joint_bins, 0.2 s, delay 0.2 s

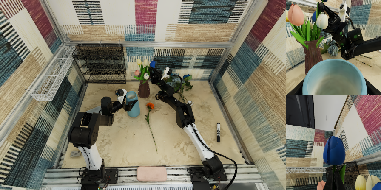R joints 23 171 149 87 -27 47, 557 3 315, 20 56 80, 96 -27 -5, 4. L joints -7 104 42 63 48 -1, 423 125 189, 57 -82 0, -82 -57 1, 77. Camera -115 65 884, 62 -1 -78, -2 -100 0

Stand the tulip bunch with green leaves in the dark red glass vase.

128 129 128 128 127 128 0 128 128 128 128 128 128 97
